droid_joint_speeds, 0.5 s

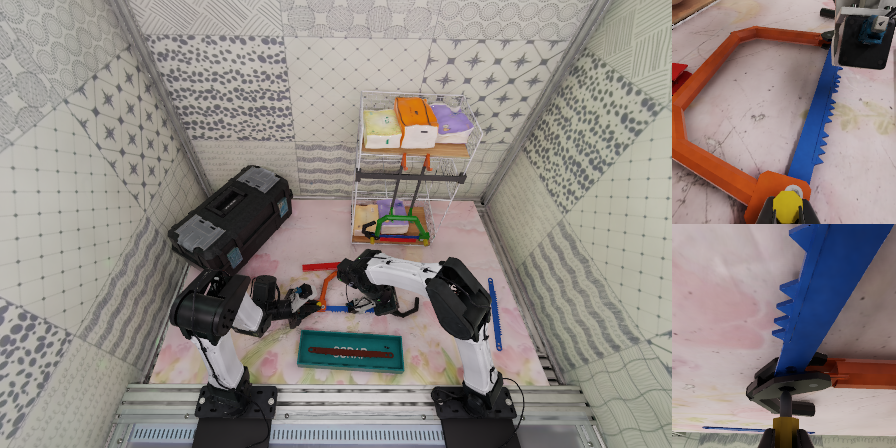R joints 48 120 85 -76 24 -44, 251 -122 52, 7 -51 -86, 99 11 1, 13. L joints -12 104 18 44 52 37, 254 113 29, 28 -87 -40, -95 -31 0, 13. Camera -119 62 894, 63 -1 -78, 0 -100 1

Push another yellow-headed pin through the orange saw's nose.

[0.01, 0.00, 0.01, -0.01, -0.01, 0.01, 1.00, 0.00, 0.00, 0.00, 0.00, 0.00, 0.00, 1.00]
